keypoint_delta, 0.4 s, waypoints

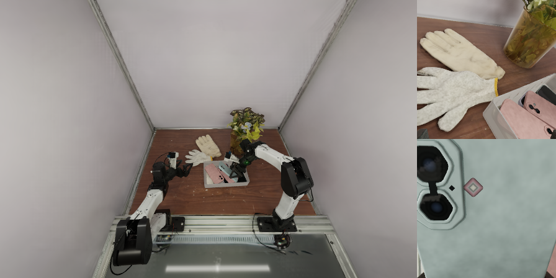R 132 778 392, -64 72 -26, 17 47 87, 74. L -151 731 434, 60 28 74, 78 -38 -49, 94. Camera 893, -1 76 65, 100 1 0

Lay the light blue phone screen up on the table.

R487498484450412530425418485 L522485505527452412599499451
